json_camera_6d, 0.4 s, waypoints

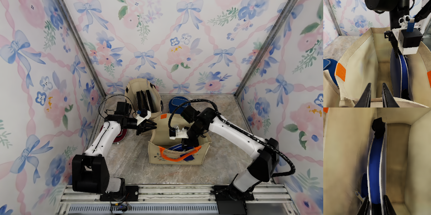R 117 200 745, -35 70 62, 0 -66 75, 20. L -40 97 744, 96 13 24, 5 77 -63, 17. Camera 900, 0 -63 -78
{"right": {"position": [0.117, 0.200, 0.745], "rotation": [-0.935, -0.269, -0.231, 0.003, -0.658, 0.753], "gripper": 0.020}, "left": {"position": [-0.040, 0.097, 0.744], "rotation": [0.270, -0.620, -0.737, 0.052, 0.773, -0.632], "gripper": 0.017}}

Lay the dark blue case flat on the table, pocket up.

{"right": {"position": [0.121, 0.199, 0.745], "rotation": [-0.935, -0.268, -0.232, 0.005, -0.663, 0.748], "gripper": 0.000}, "left": {"position": [-0.041, 0.101, 0.751], "rotation": [0.297, -0.627, -0.720, 0.059, 0.765, -0.641], "gripper": 0.018}}
